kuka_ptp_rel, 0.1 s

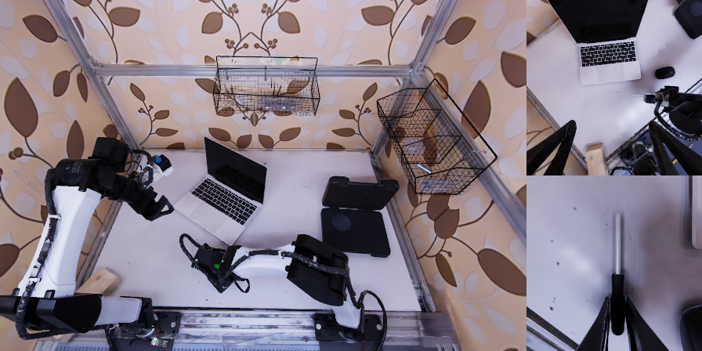R joints 73 114 73 -34 9 25, 146 82 15, 22 20 -95, 73 -68 2, 16. L joints -3 78 96 -87 17 34, 264 246 293, 34 -30 -89, -65 -76 1, 93. Camera -130 -58 888, 63 2 -77, 1 -100 -1

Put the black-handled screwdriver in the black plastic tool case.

R: PTP_REL {A1 -2.49, A2 -2.38, A3 -0.86, A4 -1.30, A5 0.19, A6 1.40}
R: GRIP(11.8)
